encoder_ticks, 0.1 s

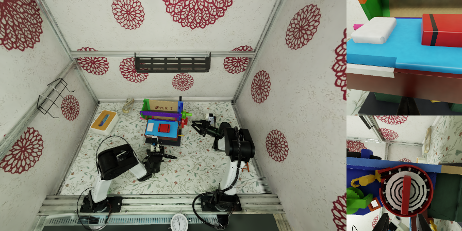R joints -7 116 41 78 -70 91, 402 -194 157, 45 89 3, 7 0 -100, 30. L joints -59 121 37 70 -59 -12, 329 39 80, 99 2 -11, 2 -100 0, 0. Camera -130 -64 879, 64 0 -77, -1 -100 0
1967,3365,2515,2934,1255,3085,30,1381,3421,2468,2847,1378,1916,0

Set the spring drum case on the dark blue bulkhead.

1967,3365,2515,2934,1255,3085,30,1387,3430,2474,2863,1388,1927,0
